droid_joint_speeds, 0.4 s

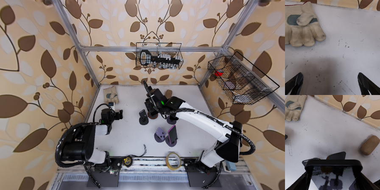R joints 51 98 91 -43 23 13, 337 6 243, 68 22 -70, 44 -89 14, 71. L joints 1 88 22 32 6 -3, 368 291 61, 84 -10 -54, -5 -99 12, 93. Camera -61 63 802, 64 1 -77, 1 -100 0

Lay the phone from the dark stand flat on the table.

[-0.35, -0.48, -0.38, -0.29, -0.04, 0.12, 0.67, 0.00, 0.00, 0.00, 0.00, 0.00, 0.00, 0.00]
